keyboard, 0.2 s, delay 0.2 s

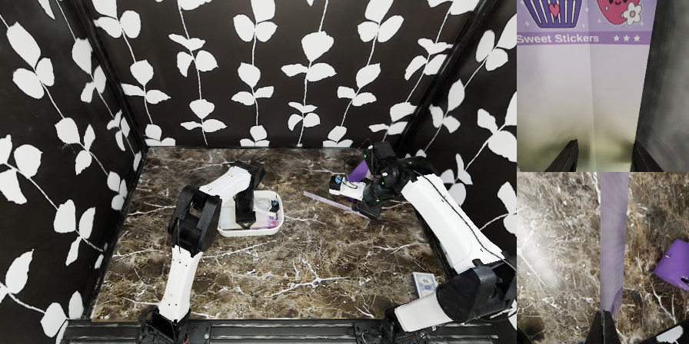R 300 666 417, -15 97 20, 40 -12 91, 1. L -30 848 472, 1 99 -13, 7 -13 -99, 46. Camera 878, 1 77 64, 100 -2 0

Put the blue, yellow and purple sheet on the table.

R> x1 L> s4 x23
